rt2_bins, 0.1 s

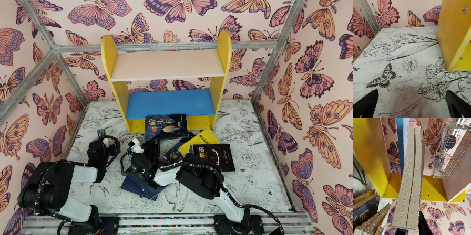R 330 38 172, 93 -36 -1, 4 7 100, 13. L 379 314 83, 92 14 -38, 12 -99 -9, 94. Camera -130 -55 882, 64 0 -77, -1 -100 -1

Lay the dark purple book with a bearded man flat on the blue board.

0 128 128 128 128 128 128 255 128 128 128 128 128 128 0
